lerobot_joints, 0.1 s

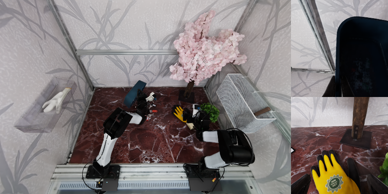R joints -2 86 19 46 -10 1, 380 -294 106, 93 12 -34, 10 -99 -8, 88. L joints -36 127 70 72 -52 107, 506 92 210, 95 27 15, 12 13 -98, 5. Camera -123 45 894, 64 0 -77, 0 -100 0
{"right_j1.pos": -2.3, "right_j2.pos": 86.2, "right_j3.pos": 19.2, "right_j4.pos": 46.4, "right_j5.pos": -9.8, "right_j6.pos": 1.0, "right_grip.pos": 100, "left_j1.pos": -35.8, "left_j2.pos": 127.0, "left_j3.pos": 69.9, "left_j4.pos": 71.7, "left_j5.pos": -51.9, "left_j6.pos": 107.2, "left_grip.pos": 6}

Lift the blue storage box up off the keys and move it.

{"right_j1.pos": -2.3, "right_j2.pos": 86.2, "right_j3.pos": 19.2, "right_j4.pos": 46.4, "right_j5.pos": -9.8, "right_j6.pos": 1.0, "right_grip.pos": 100, "left_j1.pos": -35.8, "left_j2.pos": 129.3, "left_j3.pos": 68.4, "left_j4.pos": 73.4, "left_j5.pos": -47.6, "left_j6.pos": 108.7, "left_grip.pos": 0}
